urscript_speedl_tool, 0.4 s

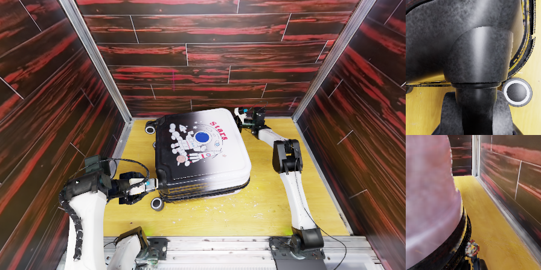R 139 689 655, -97 8 21, 21 1 98, 8. L -229 603 233, 41 83 38, 13 36 -92, 52. Camera 797, -1 78 63, 100 1 0

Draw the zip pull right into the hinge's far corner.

speedl(in_tool([0.001, 0.009, -0.009, 0.02, 0.00, 0.01]), a=5) # right
rq_move(192) # right
speedl(in_tool([0.000, 0.002, -0.051, 0.02, -0.06, -0.06]), a=5) # left
rq_move(30) # left
